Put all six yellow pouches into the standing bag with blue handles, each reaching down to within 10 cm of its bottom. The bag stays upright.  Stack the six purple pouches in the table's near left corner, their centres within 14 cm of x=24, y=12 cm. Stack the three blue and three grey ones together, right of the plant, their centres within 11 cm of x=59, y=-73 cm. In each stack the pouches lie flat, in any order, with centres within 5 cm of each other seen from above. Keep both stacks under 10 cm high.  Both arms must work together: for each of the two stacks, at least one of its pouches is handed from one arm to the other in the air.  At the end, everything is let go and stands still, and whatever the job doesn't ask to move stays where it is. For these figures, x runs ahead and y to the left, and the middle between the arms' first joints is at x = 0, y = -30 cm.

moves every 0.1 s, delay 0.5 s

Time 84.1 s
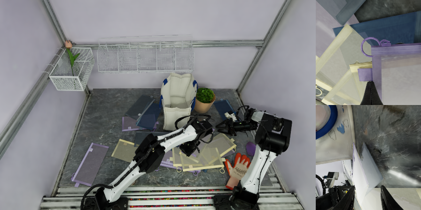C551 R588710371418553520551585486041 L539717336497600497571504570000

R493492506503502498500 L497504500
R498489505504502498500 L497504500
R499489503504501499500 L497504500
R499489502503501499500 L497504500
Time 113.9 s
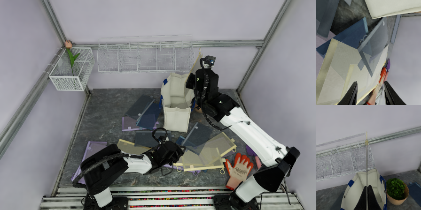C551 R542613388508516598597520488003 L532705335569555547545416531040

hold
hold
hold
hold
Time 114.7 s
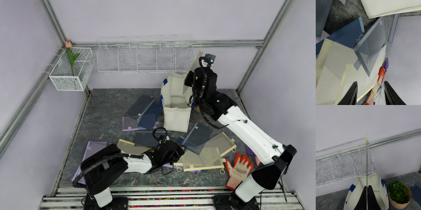C551 R541612389510513599596523487003 L533704335570553548544415530040

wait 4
R497512501498499500498 L501500501500501499500
R494524503497499500498 L503498503500502498500
R490544507493498501498 L505496506501504497500
R486561509491497501498 L506493509502505496500
R483568512489497501498 L505494511503506495500
R482572515489497502498 L505495511504508495500
R481572519488496502498 L502498511504509496500
R483572520488496503498 L500500510504510497500
R485569524487496503498 L498501508503510498500
R488568528486496504498 L496504505503510499500
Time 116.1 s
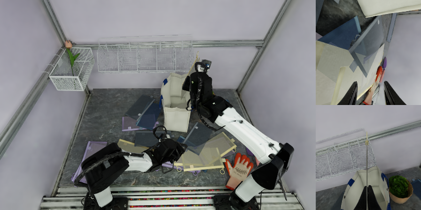C551 R540623390509519598597522486003 L534703337573551546542414529040

R492560531486497503498 L496505502502509499500
R493550533487496503498 L497505500502508500500
R495532528489496503498 L498504498502506500500
R497522523491497503498 L499503497502504500500
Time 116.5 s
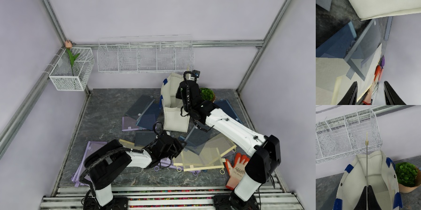C551 R533643395505531595597521488003 L534703341577548542541412525040

R499514512493498502498 L499502498502503500500
R499512504495498500498 L498503499
R500513500496499499524 L497504499
R501511500497499499524 L497505499
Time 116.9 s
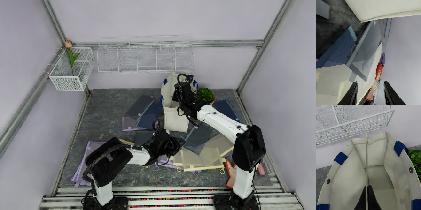C551 R531662405502544590597522487003 L533704343580547537542412521040

R501511501497500499517 L497504499
R501510501497500499500 L497504499
R501510501 L497504498
R502508501 L498503499
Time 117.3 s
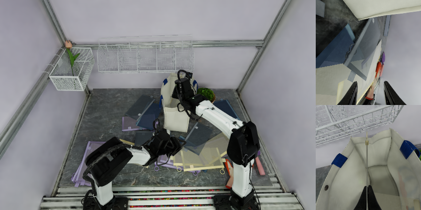C551 R530663409499548588596524488006 L533704342581546536542411519040

R502501495 L499502499
R502495490
R501484473
R503472458
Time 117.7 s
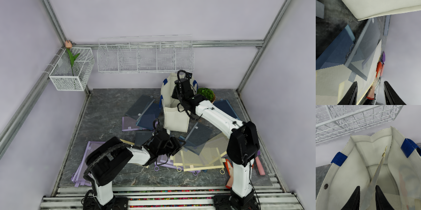C551 R530664409499549587596524488025 L533704342581546536542411518040

R529465459497495496474
R554459469495489493474
R577470478492484490491
R586488480488480486500
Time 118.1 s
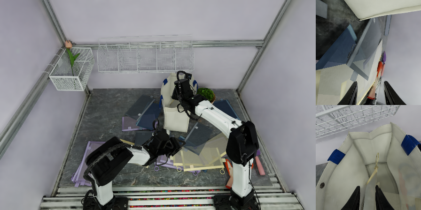C551 R530667409499551586597523487025 L533705342581546536542411518040

R573514473483473484500
R558530468481467484500
R538550466479463486500
R526562466479461488500
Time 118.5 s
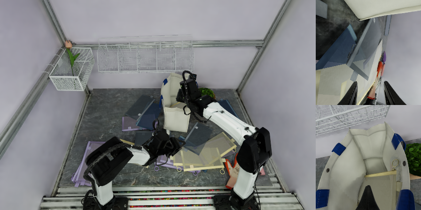C551 R539658400496555584598520491000 L533705342581546536542411518040

R512570468480461490500
R505577471481462492500
R500585473481464494500
R500587472481465495500
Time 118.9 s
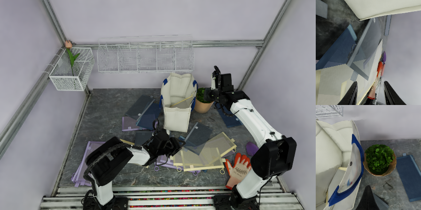C551 R569661396492568573600507504000 L532705342581546536543411518040

R499576473484468497500
R501566475487472498500
R498550478491477499500
R496538480493480500500
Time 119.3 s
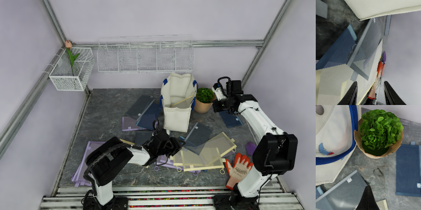C551 R578682389480583553594502533000 L532705342581546536543411518040

R495522485496486501500
R495511489498491502500
R495505491499494502500
R495504491499495502500
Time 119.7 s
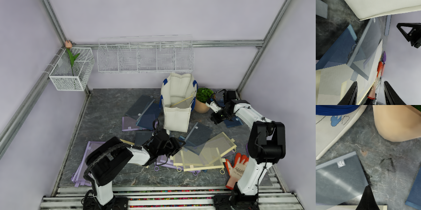C551 R580706383473591530583506556000 L532705342581546536543411518040

R495505491498496502500
R495505490498497502500
R496503492498498502500
R497501494
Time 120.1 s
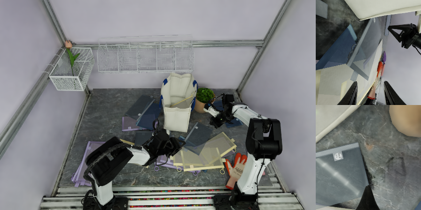C551 R580713381471593524576507564000 L532705342581546536543411518040

R498498498
R499498498
R500498498
R500499499
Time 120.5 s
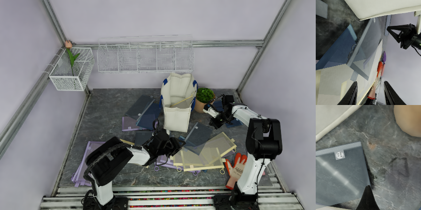C551 R580714380470593523574508566000 L532705342581546536543411518040

hold
hold
hold
hold
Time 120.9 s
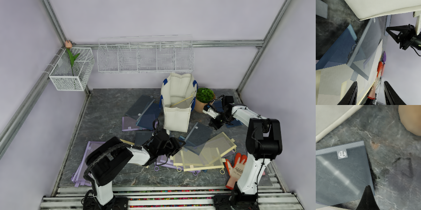C551 R579714379468592522574509567000 L532705342581546536543411518040

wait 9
R501507502498500500500
R502515504496500500500
R502518504496500500500
R502521504495500500500
R502518502496500500500
R502513503
R502509503
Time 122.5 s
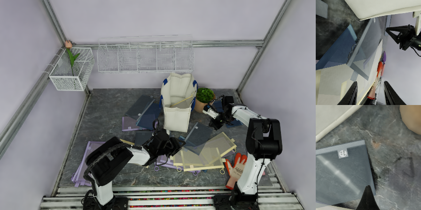C551 R579714379468592521574510567000 L532705342581546536542411518040

R502509504
R502509504
R502509504
R502509503
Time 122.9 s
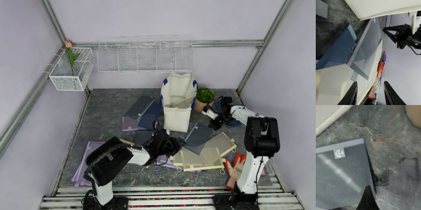C551 R579717379468593518574512567000 L532705342581546536542411518040

R501508501499500500500
R500508501498500500500
R500508501
R499509500
R499509497
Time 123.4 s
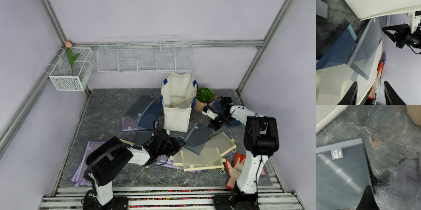C551 R579719379468593517574513566000 L532705342581546536542411518040

R499506497
R499506496
R499506494
R499506494
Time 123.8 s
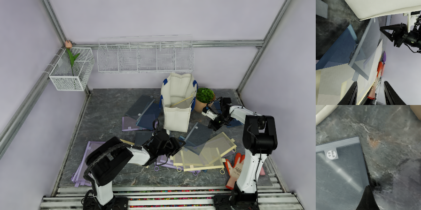C551 R580721379468594516574514566000 L532705342581546536542411518040

R499506493
R499506493
R499505494
R499503496
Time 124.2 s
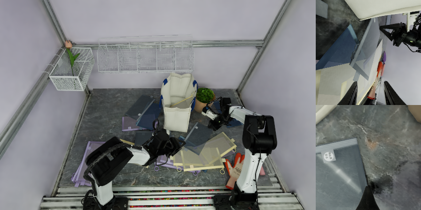C551 R580722380468593517574513566000 L532705342581546536542411518040

R499503496
R499503496
R500503496
R500503496 L502507501
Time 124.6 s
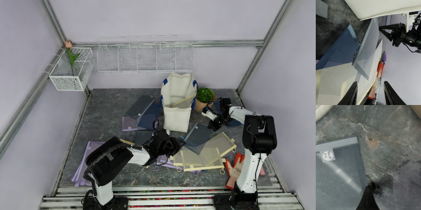C551 R580722380468593517574513566000 L532705342581546536542411518040

R501503496 L504513502
R500503496 L506519504
R501502497 L508518505
R501502497 L509505505502501497500
R501503497 L510494506503501496500
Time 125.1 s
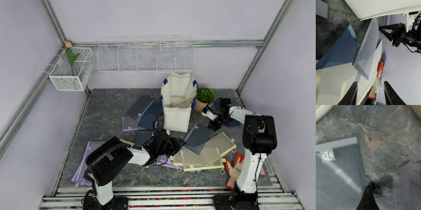C551 R580722380468593517574514566000 L532705342581546536543411519040

R501502497 L510492505502501497500
R501503497 L512492506502501498500
R502502497 L518492508502501498500
R501502497 L523492510
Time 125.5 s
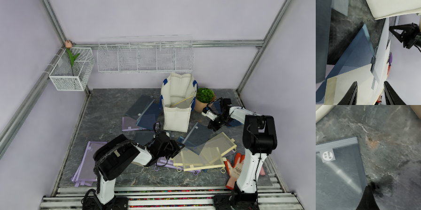C551 R580723380467593517574514566000 L533714342580550534545413521040

R502502497 L525494511
R501502497 L526496508
R501502497 L519497504500501500496
R501502497 L512497501
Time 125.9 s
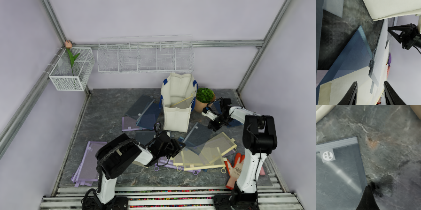C551 R580723380467593517574514566000 L534713343580548535544412520040

R501503497 L507496500
R501503497 L506495500
R501502497 L507494500
R502502497 L507494500
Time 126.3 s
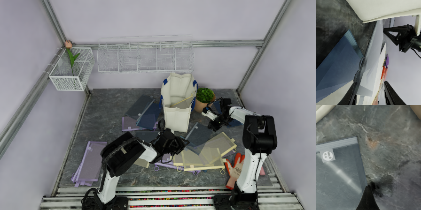C551 R580723380467593517574514566000 L540712347581547535543412519040

R501502497 L507488501502500497483
R502503497 L506484502503500495483
R501494498 L506476503504500493478
R501485499 L507468504505500490486
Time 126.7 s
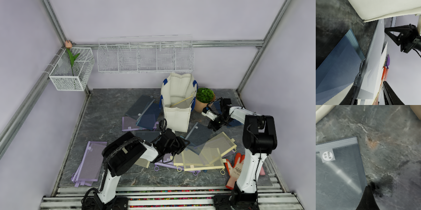C551 R580723380467593517574514566000 L541713347581548535544412520037

R506466498 L507464504506500489486
R510451494497500499500 L506466503506501491492
R514437495 L503472501504501494495
R516427499 L501477500502500496500
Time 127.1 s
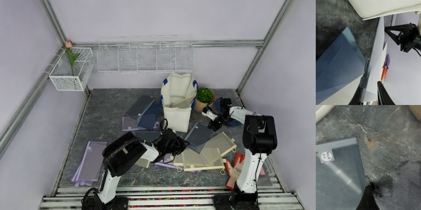C551 R580722380467593518574514566000 L542713347581548534544412520018

R504428487509495501540 L510466494502501496500
R488434473513490503540 L520455488502501496497
R475442461516486506533 L520436478496503495497
R468445460519483508509 L514422472488505494497
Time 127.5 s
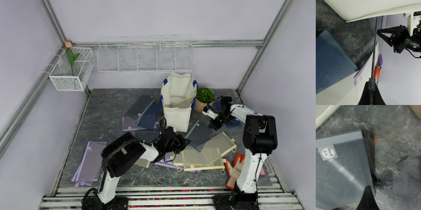C551 R580718379467594513574517565000 L543707348583541537537409517004

R465448463521482509505 L496424470479507496497
R465450466523482509500 L485434467472509499497
R465451467525482509500 L472455465467511503497
R464452465526482510500 L462465466464512505497
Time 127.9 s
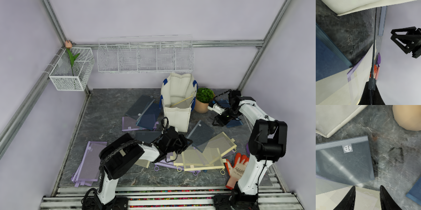C551 R583701374467593517572514568041 L547702345584541535537409517004

R465454465526482510500 L449469470463509505497
R466454466527482511500 L440470471462507506497
R466456468527482511500 L431473475462501507497
R467458469527482511500 L426474479464496507497
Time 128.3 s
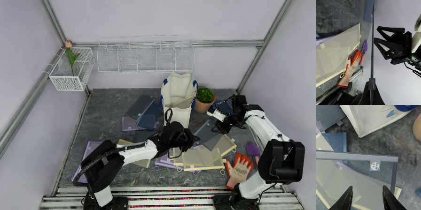C551 R574689359457587524560507580047 L549678337588541523533411530003

R468461472527482511500 L426471488467491504497
R469462474527482511500 L428466495470487501497
R471465481526484511500 L444458497475489496497
R473467486524485510500 L458452494478492492497
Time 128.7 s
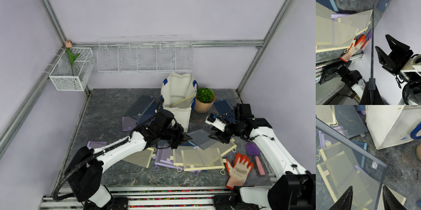C551 R564680346446577533546494589047 L534668333587549505539426555003

R478471494521488508500 L475455487482497490497
R482473499518490507500 L485460483485499490497
R488477502515493506500 L493474482489501492497
R492479502512496505500 L496483484492502494497
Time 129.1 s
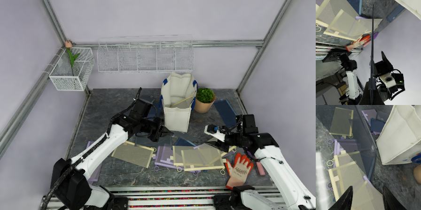C551 R556673335433564538532479592047 L512659336585553503532446578003

R494480501510497504500 L496488487495502496497
R495480501509497503500 L496489489497501496497
R496481500508498503500 L496489491498501496497
R496482500508498503500 L496489492499501496497
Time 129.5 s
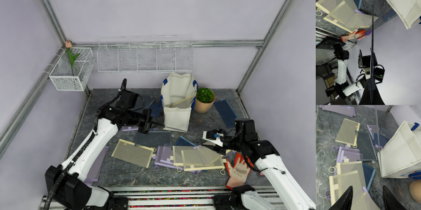C551 R550670332426555538523468592047 L504648337588548502522455587003

R497483500507498502500 L497491493499501497497
R498487501505499502500 L498494495
R499492502 L499498497
R499494502
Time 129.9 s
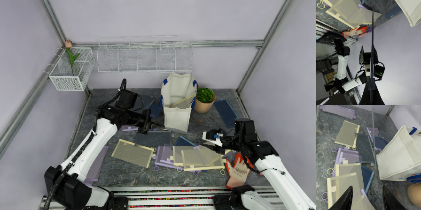C551 R549669332425553539522466591047 L504647335588547499522459588003

R500496501
R500498501
hold
hold
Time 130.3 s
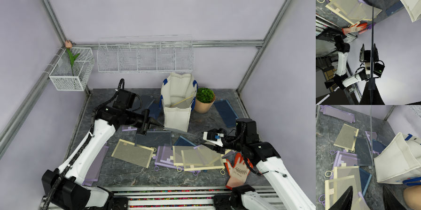C551 R548666332423550540522461590047 L503644333590544498522459589003

hold
R487509506
R472518513499501500500
R467525518498502499482
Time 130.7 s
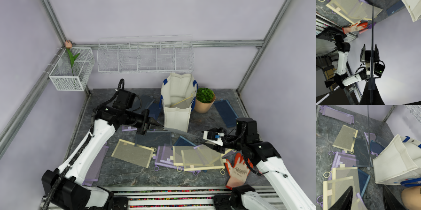C551 R548665332423549541522460589047 L503644333590544498522460589003

R472530523497505498482
R488522522498508498474
R498513515499507499484
R504506509500506500477
R504509505499504499485
R504511503498504498500 L501499502
